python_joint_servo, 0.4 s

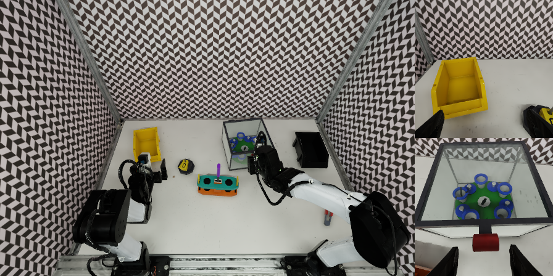R joints 33 84 49 -2 20 16, 374 -133 151, 80 9 -59, 12 -99 1, 55. L joints 0 90 13 69 2 0, 373 304 129, 99 -1 -16, -1 -100 1, 94. Camera -117 62 886, 63 1 -77, 0 -100 -1
right.servo_j([0.569, 1.473, 0.847, -0.041, 0.350, 0.271])
right.gripper.move(0.055)
left.servo_j([0.004, 1.573, 0.222, 1.211, 0.027, -0.003])
left.gripper.move(0.094)

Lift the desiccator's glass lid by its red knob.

right.servo_j([0.538, 1.532, 0.844, 0.038, 0.313, 0.238])
right.gripper.move(0.054)
